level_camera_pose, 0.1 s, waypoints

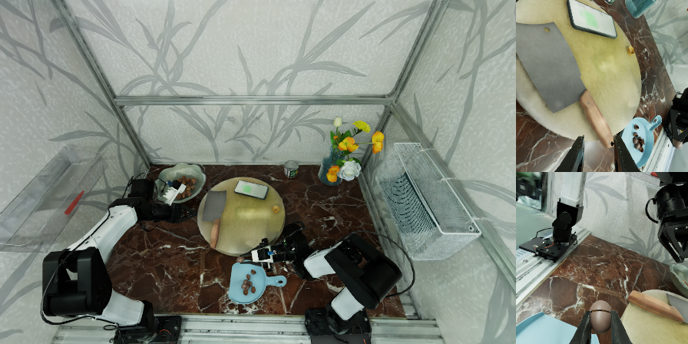R -62 747 279, -98 13 -12, -15 -32 93, 20. L -262 717 437, 75 60 30, 66 -61 -44, 28. Camera 888, -2 75 67, 100 2 0
R485687320402513488485468593020 L435679359575560530566439456028

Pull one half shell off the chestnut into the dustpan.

R486677315400496493495452588009 L440674349581551528558434453028
